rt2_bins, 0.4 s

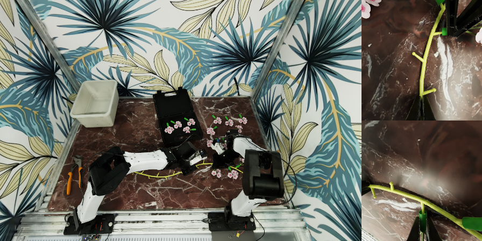R 244 -263 20, -4 38 -92, 17 -91 -38, 9. L 252 -155 14, 18 -51 -84, -94 -33 0, 4. Camera -99 -74 880, 60 -2 -80, -2 -100 1

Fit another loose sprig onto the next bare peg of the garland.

0 137 129 130 129 119 129 246 126 126 131 125 129 125 255
